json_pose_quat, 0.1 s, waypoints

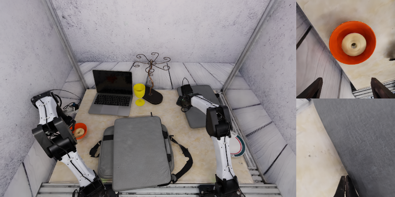R 569 -194 29, 51 3 -86, -35 -90 -24, 0. L 304 527 139, -1 0 -100, -43 -91 0, 75. Camera -128 63 876, 66 0 -75, 0 -100 1
{"right": {"position": [0.569, -0.194, 0.029], "rotation": [0.073, -0.941, 0.206, -0.257], "gripper": 0.000}, "left": {"position": [0.304, 0.527, 0.139], "rotation": [0.001, -0.976, 0.218, 0.003], "gripper": 0.075}}

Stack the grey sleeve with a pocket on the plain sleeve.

{"right": {"position": [0.561, -0.224, 0.017], "rotation": [0.037, -0.941, 0.228, -0.245]}, "left": {"position": [0.305, 0.526, 0.139], "rotation": [0.002, -0.976, 0.218, 0.001], "gripper": 0.076}}
